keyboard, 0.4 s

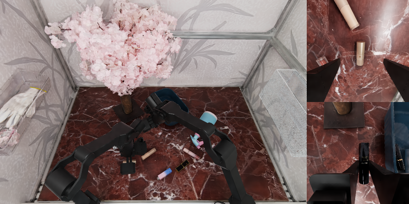R 10 796 526, -24 90 37, 85 1 53, 17. L -109 817 333, -2 100 -2, 11 -1 -99, 86. Camera 874, 1 77 64, 100 -1 0

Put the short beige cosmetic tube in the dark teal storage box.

R> d70 r20 w47 k2 e2 l2 x7
